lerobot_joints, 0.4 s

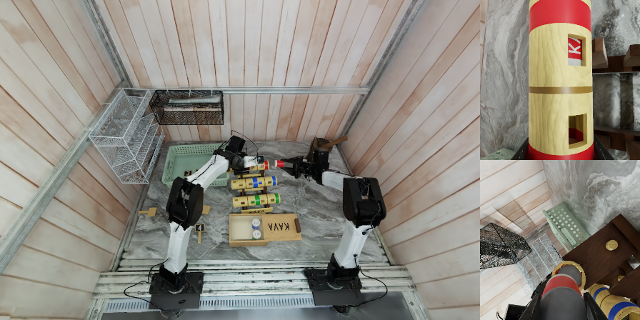R joints 1 114 68 13 -55 93, 480 -163 139, 47 83 -30, -59 4 -81, 34. L joints -27 124 106 -37 12 59, 475 16 129, 40 -44 -81, -91 -8 -41, 46. Camera -118 62 904, 63 -1 -77, -2 -100 0
{"right_j1.pos": 0.5, "right_j2.pos": 113.6, "right_j3.pos": 67.5, "right_j4.pos": 13.3, "right_j5.pos": -55.3, "right_j6.pos": 93.2, "right_grip.pos": 37, "left_j1.pos": -27.2, "left_j2.pos": 123.8, "left_j3.pos": 106.2, "left_j4.pos": -37.3, "left_j5.pos": 12.0, "left_j6.pos": 59.4, "left_grip.pos": 49}

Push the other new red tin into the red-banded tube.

{"right_j1.pos": 2.0, "right_j2.pos": 118.8, "right_j3.pos": 74.8, "right_j4.pos": 6.1, "right_j5.pos": -58.9, "right_j6.pos": 88.1, "right_grip.pos": 25, "left_j1.pos": -27.2, "left_j2.pos": 124.0, "left_j3.pos": 106.3, "left_j4.pos": -37.5, "left_j5.pos": 11.4, "left_j6.pos": 59.2, "left_grip.pos": 36}
